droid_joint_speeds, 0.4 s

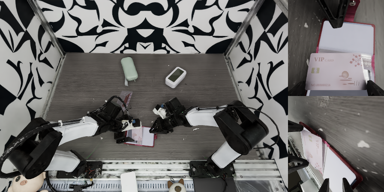R joints 35 97 36 -6 -42 33, 181 -36 25, -15 72 -67, 13 -66 -74, 18. L joints -34 82 28 -7 29 44, 176 73 29, 3 -64 -77, -100 -4 0, 84. Camera -93 18 839, 51 -1 -86, 0 -100 1

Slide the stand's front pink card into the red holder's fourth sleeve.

[0.00, 0.01, -0.01, 0.01, 0.00, 0.01, 0.80, 0.00, 0.01, 0.02, -0.01, 0.00, 0.00, 0.12]
